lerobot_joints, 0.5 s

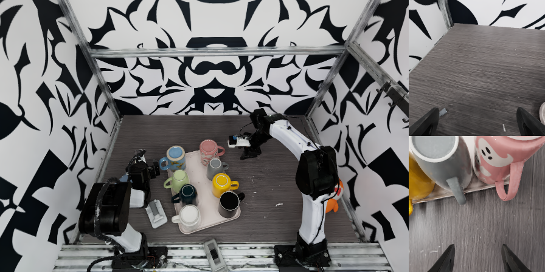R joints 17 120 103 -64 -24 -78, 405 -112 112, 3 44 -90, 99 9 8, 57. L joints 1 92 20 48 -13 -3, 377 346 65, 88 23 -42, 23 -97 -4, 94. Camera -119 64 893, 62 -1 -78, -1 -100 0
{"right_j1.pos": 17.2, "right_j2.pos": 119.8, "right_j3.pos": 102.9, "right_j4.pos": -63.9, "right_j5.pos": -23.8, "right_j6.pos": -77.9, "right_grip.pos": 61, "left_j1.pos": 1.5, "left_j2.pos": 92.1, "left_j3.pos": 20.2, "left_j4.pos": 48.0, "left_j5.pos": -13.0, "left_j6.pos": -3.3, "left_grip.pos": 100}

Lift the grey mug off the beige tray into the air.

{"right_j1.pos": 21.6, "right_j2.pos": 132.6, "right_j3.pos": 124.3, "right_j4.pos": -84.1, "right_j5.pos": -24.5, "right_j6.pos": -91.9, "right_grip.pos": 59, "left_j1.pos": 1.5, "left_j2.pos": 92.1, "left_j3.pos": 20.2, "left_j4.pos": 48.0, "left_j5.pos": -13.0, "left_j6.pos": -3.3, "left_grip.pos": 100}
